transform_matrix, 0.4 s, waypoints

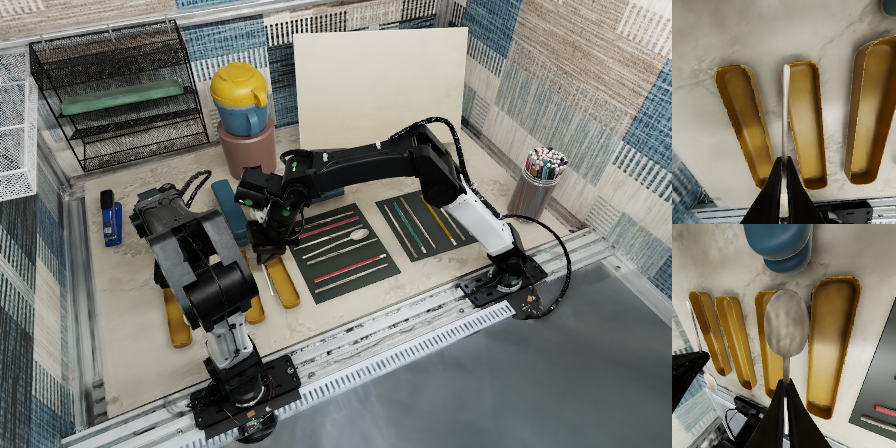R 234 186 71, 7 39 -92, -4 -92 -39, 5. L 232 342 65, 9 1 -100, -23 -97 -3, 5. Camera -382 294 851, 61 -28 -74, -42 -91 0
right matrix: 0.996 -0.043 0.074 0.234 -0.069 -0.919 0.389 0.186 0.052 -0.393 -0.918 0.071; gripper: 0.005
left matrix: 0.970 -0.228 0.088 0.232 -0.229 -0.973 0.007 0.342 0.084 -0.026 -0.996 0.065; gripper: 0.005

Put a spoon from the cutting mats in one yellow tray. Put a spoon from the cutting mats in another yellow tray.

right matrix: 0.995 -0.058 0.085 0.229 -0.088 -0.903 0.420 0.221 0.052 -0.425 -0.904 0.060; gripper: 0.000
left matrix: 0.987 -0.108 0.119 0.239 -0.112 -0.993 0.027 0.376 0.116 -0.040 -0.992 0.063; gripper: 0.000
